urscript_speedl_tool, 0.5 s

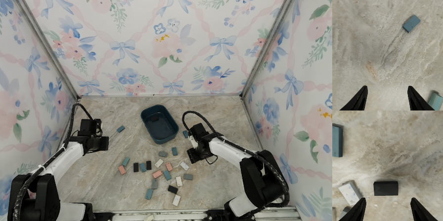R 161 859 392, -7 98 19, 93 -1 37, 67. L -331 810 440, -3 88 48, 100 3 3, 56. Camera 907, 0 78 63, 100 0 0

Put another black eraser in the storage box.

speedl(in_tool([0.000, 0.001, 0.001, 0.00, 0.00, 0.00]), a=5) # right
rq_move(66) # right
speedl(in_tool([0.000, 0.001, 0.000, 0.01, 0.00, -0.01]), a=5) # left
rq_move(94) # left
